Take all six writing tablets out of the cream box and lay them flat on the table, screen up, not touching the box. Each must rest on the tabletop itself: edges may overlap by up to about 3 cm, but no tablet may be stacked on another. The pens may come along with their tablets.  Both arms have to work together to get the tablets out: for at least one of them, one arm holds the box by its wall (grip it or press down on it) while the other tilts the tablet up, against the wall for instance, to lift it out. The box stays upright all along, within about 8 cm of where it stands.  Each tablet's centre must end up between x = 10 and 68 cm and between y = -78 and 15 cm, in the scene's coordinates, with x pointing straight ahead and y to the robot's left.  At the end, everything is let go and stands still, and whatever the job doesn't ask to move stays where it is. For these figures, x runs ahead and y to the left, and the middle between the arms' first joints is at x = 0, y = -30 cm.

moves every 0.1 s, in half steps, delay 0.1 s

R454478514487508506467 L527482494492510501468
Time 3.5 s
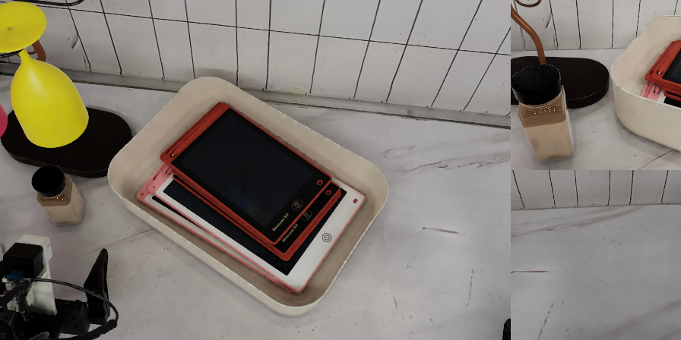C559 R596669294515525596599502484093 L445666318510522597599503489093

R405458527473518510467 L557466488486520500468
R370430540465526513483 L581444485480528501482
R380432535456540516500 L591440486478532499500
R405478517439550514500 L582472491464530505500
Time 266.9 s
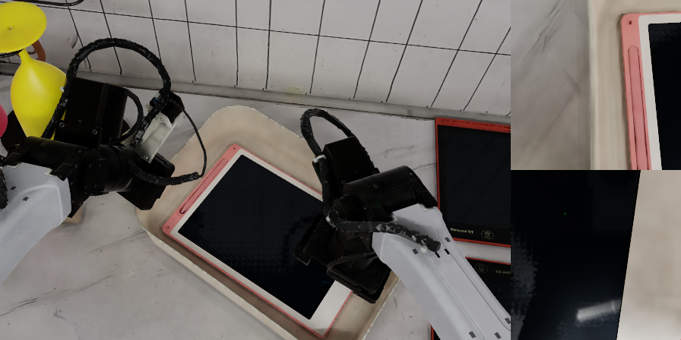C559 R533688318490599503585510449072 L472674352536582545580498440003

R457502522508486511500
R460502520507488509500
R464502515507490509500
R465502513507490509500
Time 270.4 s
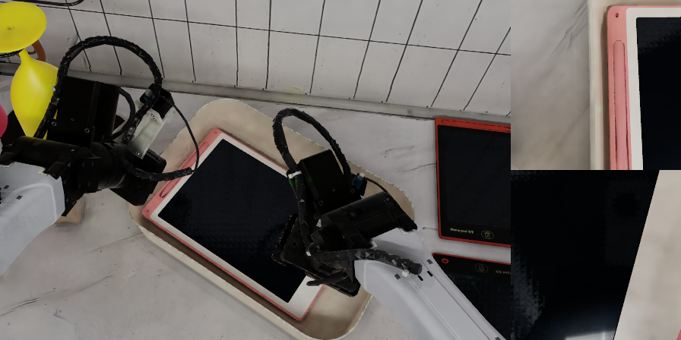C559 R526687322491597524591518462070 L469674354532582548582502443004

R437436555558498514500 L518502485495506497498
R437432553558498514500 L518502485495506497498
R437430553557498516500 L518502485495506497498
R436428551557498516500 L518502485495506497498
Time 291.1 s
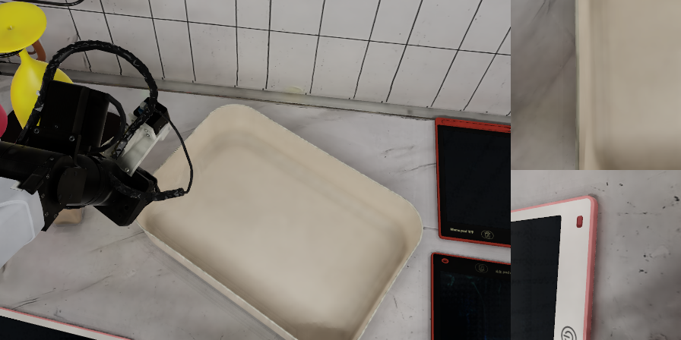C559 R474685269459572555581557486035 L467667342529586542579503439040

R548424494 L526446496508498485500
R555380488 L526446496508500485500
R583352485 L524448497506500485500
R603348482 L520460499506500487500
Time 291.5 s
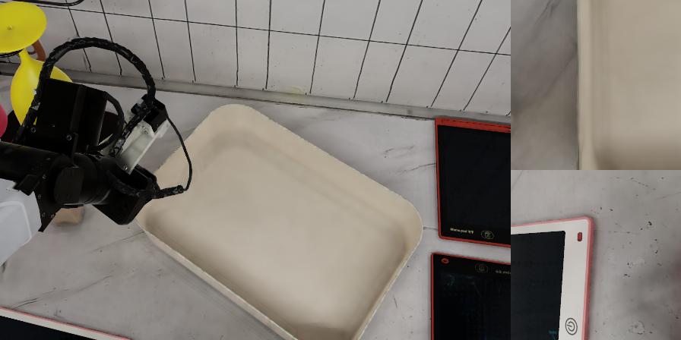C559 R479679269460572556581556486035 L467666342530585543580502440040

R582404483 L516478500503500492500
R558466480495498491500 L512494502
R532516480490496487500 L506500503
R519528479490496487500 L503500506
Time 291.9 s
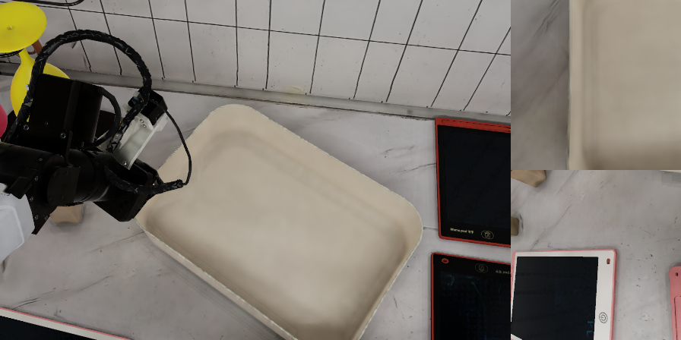C559 R490656269458568560579560486035 L469661341534583545580499440040

R514520484493496491500 L499500506
R512516486495498493500 L499500506
R511512488495498497500 L499500506
R507510491 L499500506
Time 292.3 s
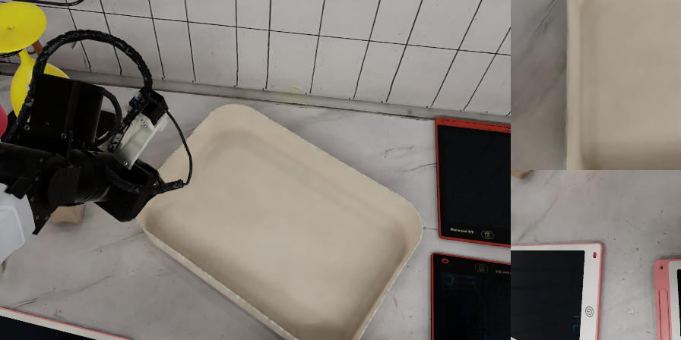C559 R491658268460571557581557486035 L470660341535583545580498440040

R505504493 L499500504
R502496498 L499500504
R498490500
R498490500
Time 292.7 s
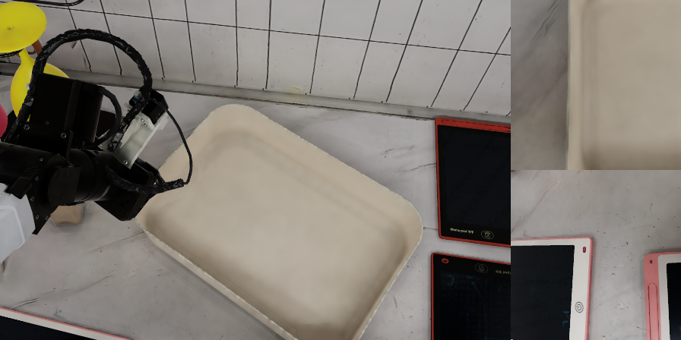C559 R492660267461573556582555485035 L470660342535582545580499440040

R500490500 L498504502
R500490500 L498506500
R498492500 L498506500
R498494500 L498506500
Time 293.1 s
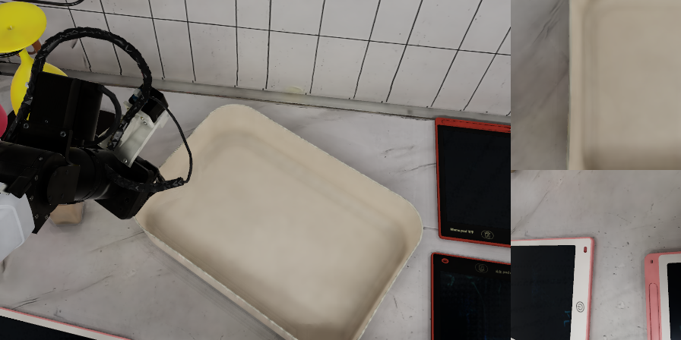C559 R492660267460573556582556485035 L470660342535582545580499440040

L498506500
L498506500
L500506500
L498506500
L498506500
L498506500
L500504500
hold
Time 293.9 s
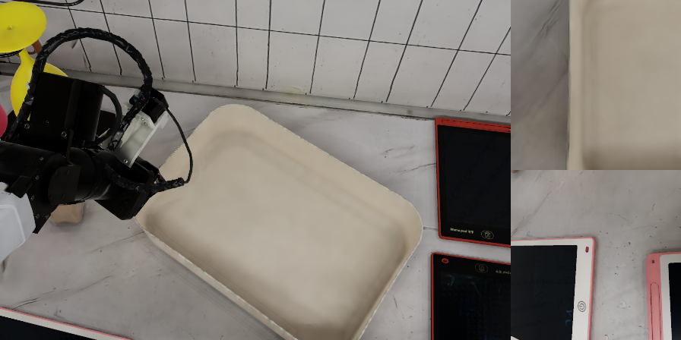C559 R492659267460573556582556485035 L470660342535582545580499440040

hold
hold
hold
hold
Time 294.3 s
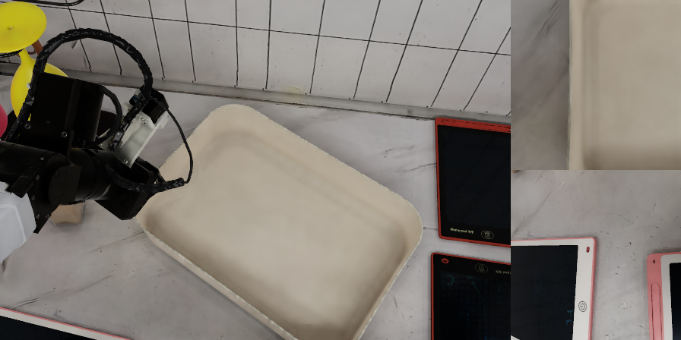C559 R492659267460572556581556486035 L470660342535582545580499440040

done
